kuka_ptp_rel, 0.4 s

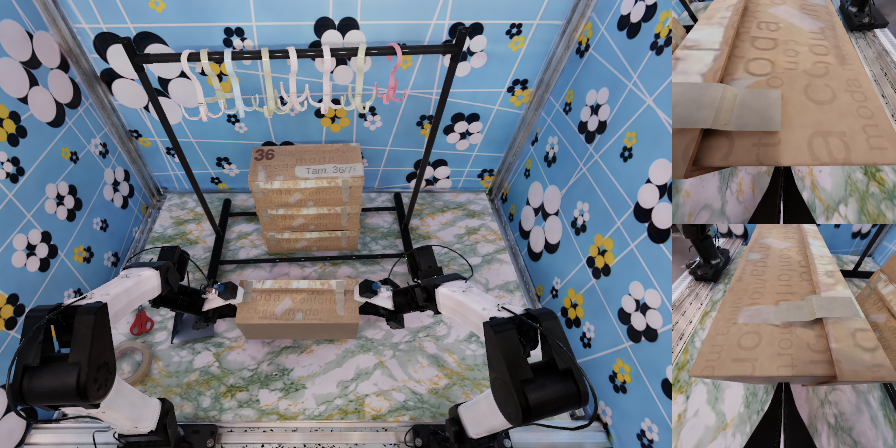R joints 14 87 43 -23 -51 -67, 258 -108 104, 6 82 -58, 100 -1 9, 0. L joints 3 90 49 -48 50 93, 254 188 97, 4 -76 -65, -100 0 -6, 0. Camera -118 -51 879, 64 1 -77, 0 -100 -1

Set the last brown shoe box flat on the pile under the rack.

R: PTP_REL {A1 1.11, A2 -8.09, A3 0.18, A4 3.54, A5 2.35, A6 -3.01}
L: PTP_REL {A1 -0.76, A2 -11.57, A3 -1.07, A4 6.71, A5 3.69, A6 -1.25}
